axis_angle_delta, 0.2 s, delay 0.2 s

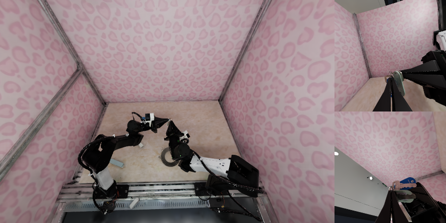R 289 -71 307, 97 12 20, 10 60 -80, 1. L 312 -41 304, 7 -95 30, -98 -13 -18, 2. Camera -101 -45 888, 63 0 -77, -2 -100 -1

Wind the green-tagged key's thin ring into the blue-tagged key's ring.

right position: -0.1 0.6 -0.2; rotation: -0.85 0.15 0.51 2.1; gripper: 0.0
left position: -0.1 0.0 0.4; rotation: -0.86 -0.49 0.15 0.5; gripper: 0.0
